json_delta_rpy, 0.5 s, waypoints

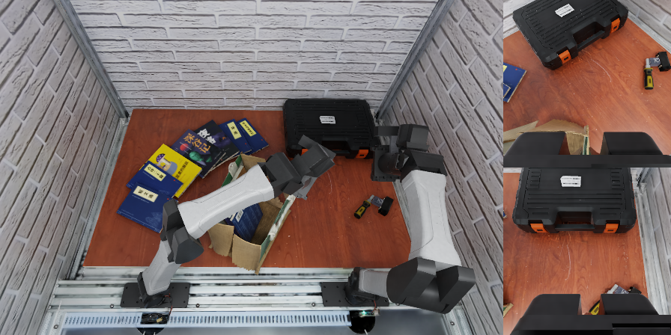R 300 -356 218, 57 -1 -82, -1 -100 0, 0. L 256 -119 229, 53 -35 -77, -60 -80 -5, 7. Camera -118 25 928, 54 -1 -84, -1 -100 1

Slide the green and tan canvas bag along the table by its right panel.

{"right": {"position": {"x": 0.0, "y": 0.1, "z": 0.2}}, "left": {"position": {"x": 2.6, "y": -18.8, "z": 5.7}, "rotation": {"roll": -3.6, "pitch": -0.7, "yaw": -0.4}, "grip": 0.00}}
